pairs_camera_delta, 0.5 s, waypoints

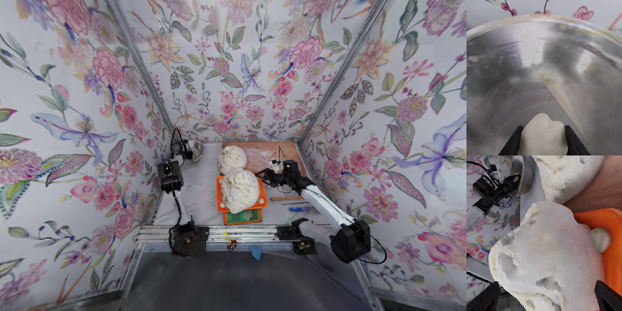R 164 133 777, -80 5 59, 54 48 69, 92. L -361 -19 1080, 6 -18 98, 100 3 -6, 37. Camera 893, 0 -63 -78

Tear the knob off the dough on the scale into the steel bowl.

R: rotation rx=+0.2 ry=-0.1 rz=+0.0 grip=+1 | L: position x=-8 y=-7 z=+2 rotation rx=+1.5 ry=-0.7 rz=+0.5 grip=-1
